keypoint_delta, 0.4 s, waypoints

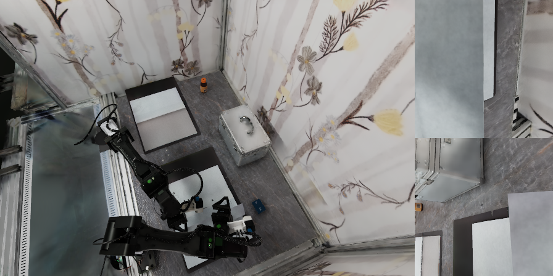R 81 861 177, 31 50 81, 20 80 -57, 94. L -88 894 102, 40 71 -57, 28 -69 -66, 0. Camera 1012, 0 86 50, 100 0 0

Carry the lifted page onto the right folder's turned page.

R505498482499500501498501501 L490485524499506504501499498
